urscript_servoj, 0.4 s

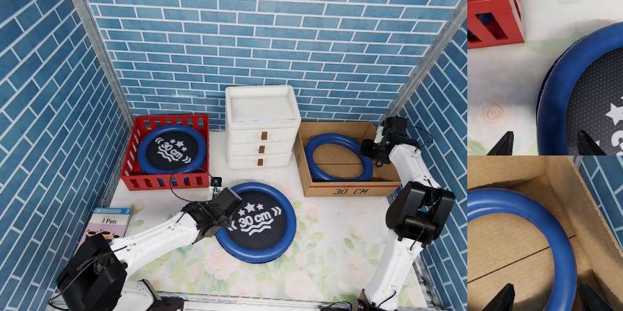R joints -14 130 116 -40 5 3, 563 -457 133, 54 -19 -82, -33 -95 1, 57. L joints -42 82 50 -31 -24 -37, 286 131 117, 58 1 -81, 0 -100 -2, 55. Camera -76 72 885, 62 1 -79, 5 -100 3
servoj([-0.2382, 2.2745, 2.0275, -0.6999, 0.0795, 0.0483]) # right
rq_move(90) # right
servoj([-0.7339, 1.4244, 0.8804, -0.5456, -0.4174, -0.6451]) # left
rq_move(97) # left

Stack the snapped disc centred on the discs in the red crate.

servoj([-0.2422, 2.2975, 2.0516, -0.6714, 0.0544, 0.0248]) # right
rq_move(88) # right
servoj([-0.7340, 1.4244, 0.8804, -0.5422, -0.4200, -0.6451]) # left
rq_move(95) # left
